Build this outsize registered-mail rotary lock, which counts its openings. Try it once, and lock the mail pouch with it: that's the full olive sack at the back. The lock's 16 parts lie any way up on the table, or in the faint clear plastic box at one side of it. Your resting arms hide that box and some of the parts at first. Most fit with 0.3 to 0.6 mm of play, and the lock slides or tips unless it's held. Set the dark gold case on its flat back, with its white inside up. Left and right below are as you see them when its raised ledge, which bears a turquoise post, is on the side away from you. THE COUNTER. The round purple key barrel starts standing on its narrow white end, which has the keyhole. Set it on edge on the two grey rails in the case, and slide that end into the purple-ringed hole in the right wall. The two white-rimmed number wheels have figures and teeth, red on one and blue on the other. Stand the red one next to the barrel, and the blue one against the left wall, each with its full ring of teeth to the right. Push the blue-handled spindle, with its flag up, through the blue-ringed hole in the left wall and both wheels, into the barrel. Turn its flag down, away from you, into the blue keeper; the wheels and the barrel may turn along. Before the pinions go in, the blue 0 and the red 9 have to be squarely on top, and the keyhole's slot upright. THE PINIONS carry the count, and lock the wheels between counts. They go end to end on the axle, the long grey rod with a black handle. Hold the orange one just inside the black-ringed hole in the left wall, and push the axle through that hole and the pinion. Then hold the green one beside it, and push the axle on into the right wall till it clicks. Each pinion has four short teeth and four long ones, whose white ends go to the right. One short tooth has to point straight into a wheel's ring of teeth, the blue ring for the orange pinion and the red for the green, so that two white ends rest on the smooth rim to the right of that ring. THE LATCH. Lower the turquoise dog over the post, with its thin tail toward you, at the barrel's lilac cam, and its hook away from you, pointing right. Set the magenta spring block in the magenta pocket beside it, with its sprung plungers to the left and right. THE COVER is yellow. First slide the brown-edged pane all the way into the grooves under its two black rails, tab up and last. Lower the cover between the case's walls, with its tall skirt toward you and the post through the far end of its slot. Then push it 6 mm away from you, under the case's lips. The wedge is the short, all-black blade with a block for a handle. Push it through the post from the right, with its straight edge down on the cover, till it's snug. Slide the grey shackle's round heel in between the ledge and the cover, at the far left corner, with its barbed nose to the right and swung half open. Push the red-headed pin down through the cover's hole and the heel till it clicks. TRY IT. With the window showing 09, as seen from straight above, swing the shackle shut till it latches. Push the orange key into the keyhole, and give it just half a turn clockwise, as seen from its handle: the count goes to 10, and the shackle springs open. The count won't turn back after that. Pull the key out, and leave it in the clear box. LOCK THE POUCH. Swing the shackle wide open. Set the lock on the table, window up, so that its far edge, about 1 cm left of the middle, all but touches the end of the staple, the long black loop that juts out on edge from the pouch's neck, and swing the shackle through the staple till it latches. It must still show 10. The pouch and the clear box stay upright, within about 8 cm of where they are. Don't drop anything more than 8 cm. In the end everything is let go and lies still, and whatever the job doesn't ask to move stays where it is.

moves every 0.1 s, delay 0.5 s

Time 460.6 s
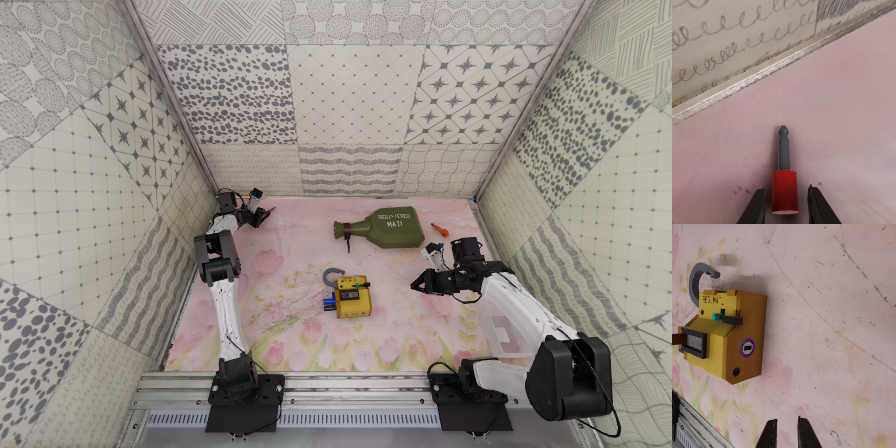C551 R558693341440576524580558517014 L423718439550555568581500441026

L501507499
L500505498
L499504498
L500503498
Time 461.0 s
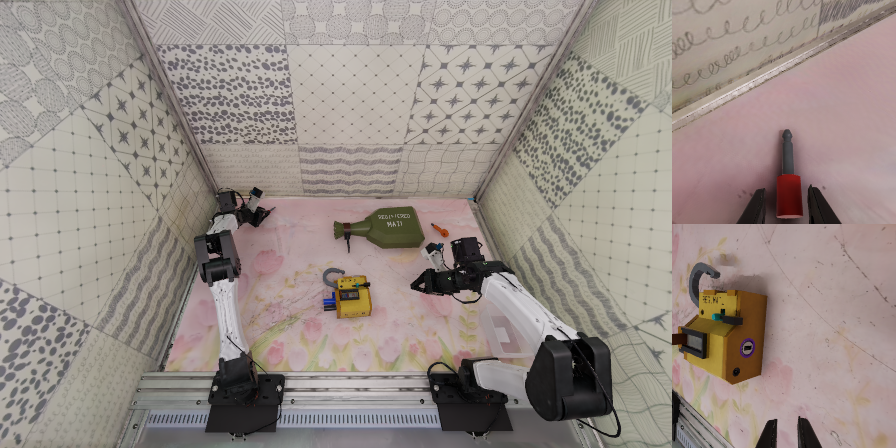C551 R558693341440576524580558517014 L423718440549555568581501441026

L500503498
L500503498
L500502498
L500503498
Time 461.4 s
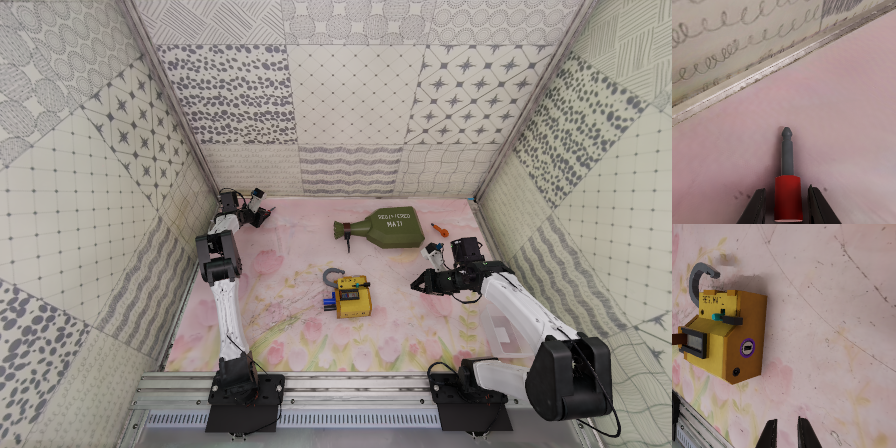C551 R558693341440576524580558517014 L423719440547556568581502442026

L500503498
L500502498
hold
hold
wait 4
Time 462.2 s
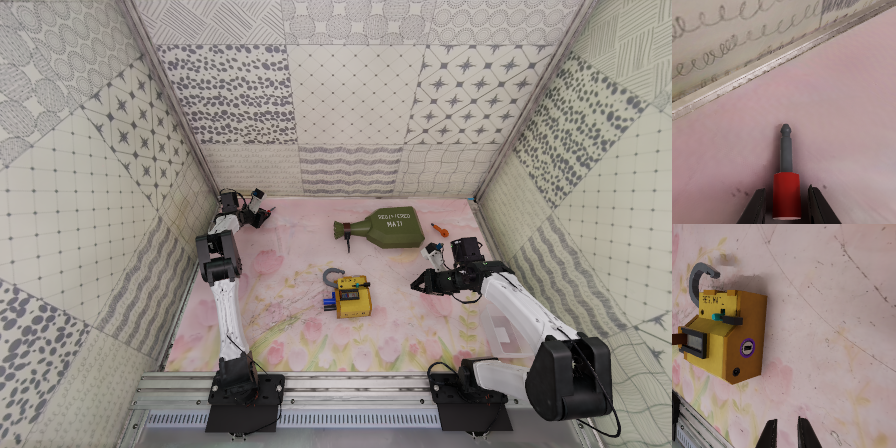C551 R558693341440576524580558517014 L423720440547557568581501442026

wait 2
L500499500500500499473
L501499500500500499473
L501499501500500499487
L501499501500500499487
L500499501500500500487
hold
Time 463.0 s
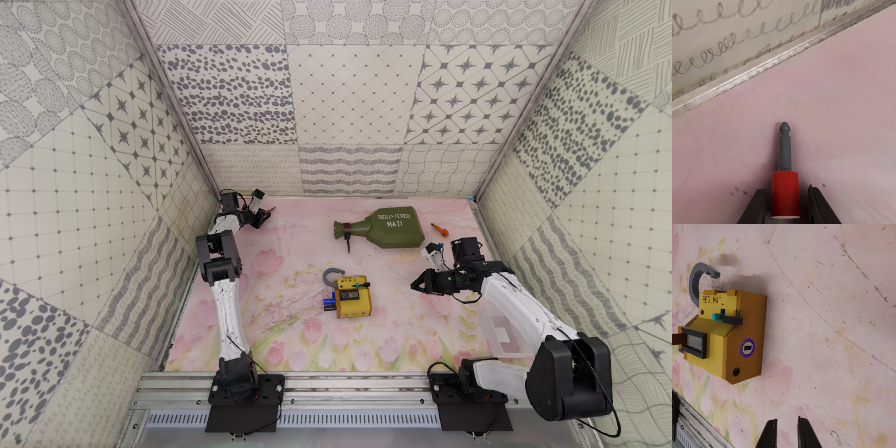C551 R558693341440576524580558517014 L423720440547557567581501442014

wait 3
L500495500
L500492500
L500478499
L500463499
L508461490495499496490
L517458482491497492490
L525457474487496489490
L532459469485495487490
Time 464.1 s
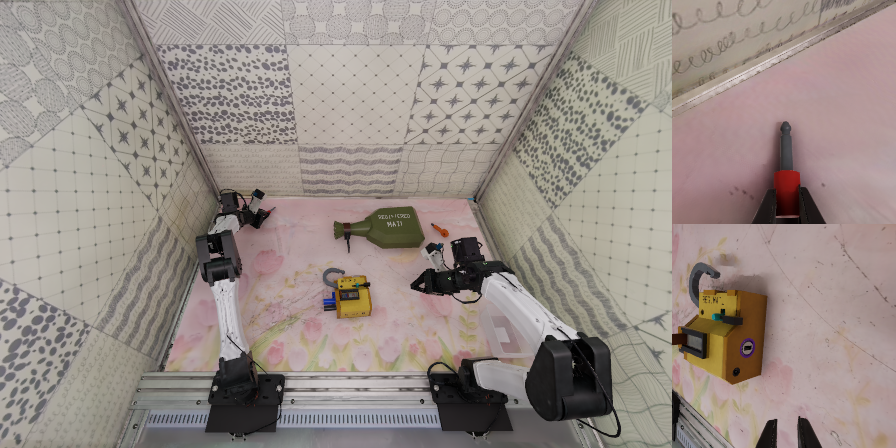C551 R558693341440576524580558517014 L423720439548557567581501442014

L534463467483494487490
L534468465481493487490
L532471464480493487490
L531472463479492488490
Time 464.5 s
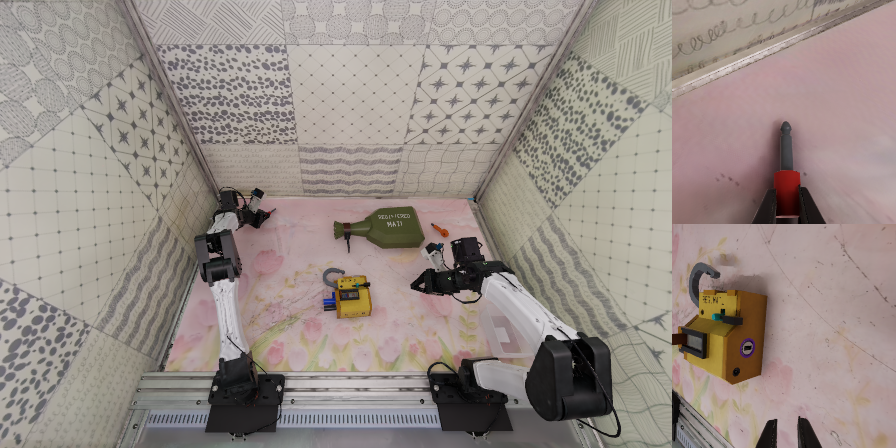C551 R558693341440576524580558517014 L426717434550562561582489444014

L531472462479491489490
L532472461479491490490
L532472461478490491490
L531472461478490492490
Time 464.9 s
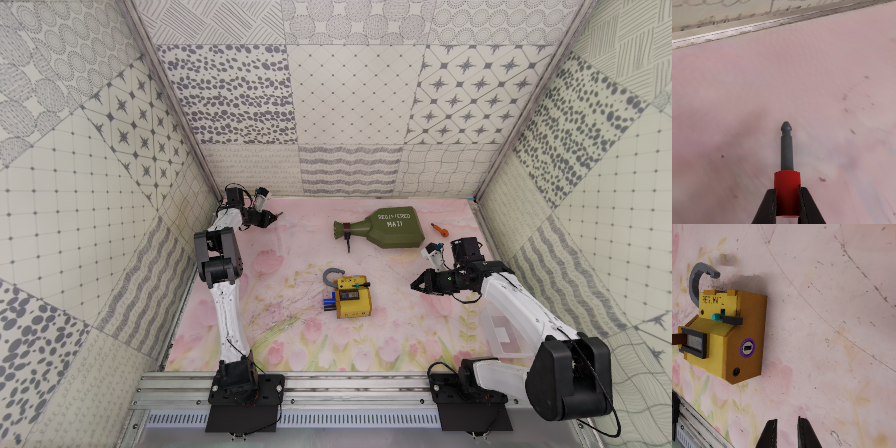C551 R558693341440576524580558517014 L437713425555567551582468453014

L520476472485492495490
L519478470484492497490
L520479468482491498490
L515481473486492499490
